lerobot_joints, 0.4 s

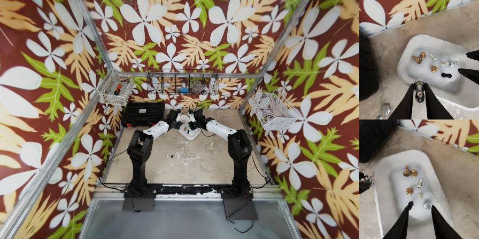R joints 29 118 91 -25 1 2, 470 -41 103, 54 28 -79, 46 -89 -1, 45. L joints -26 113 84 -20 -1 -2, 471 78 112, 58 -28 -76, -42 -91 1, 24. Camera -116 66 895, 63 -1 -78, 0 -100 1
{"right_j1.pos": 28.8, "right_j2.pos": 118.1, "right_j3.pos": 90.8, "right_j4.pos": -24.7, "right_j5.pos": 1.3, "right_j6.pos": 1.8, "right_grip.pos": 49, "left_j1.pos": -26.2, "left_j2.pos": 113.0, "left_j3.pos": 83.6, "left_j4.pos": -20.3, "left_j5.pos": -0.8, "left_j6.pos": -1.5, "left_grip.pos": 26}

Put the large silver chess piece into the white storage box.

{"right_j1.pos": 26.4, "right_j2.pos": 105.2, "right_j3.pos": 76.7, "right_j4.pos": -25.5, "right_j5.pos": 2.0, "right_j6.pos": 3.1, "right_grip.pos": 49, "left_j1.pos": -27.1, "left_j2.pos": 127.0, "left_j3.pos": 100.0, "left_j4.pos": -18.1, "left_j5.pos": 0.0, "left_j6.pos": -0.2, "left_grip.pos": 0}
